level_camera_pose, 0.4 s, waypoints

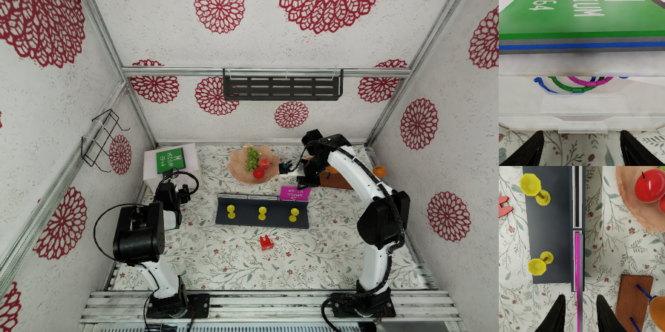R 196 722 497, -26 96 7, 6 -6 100, 30. L -317 827 544, -21 47 86, 97 0 24, 73. Camera 894, 0 78 63, 100 0 0
R549681374474596507506494600030 L421707386479547586597500524073

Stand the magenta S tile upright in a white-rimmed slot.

R548688374474597501505500600029 L422707381479552583597500525074
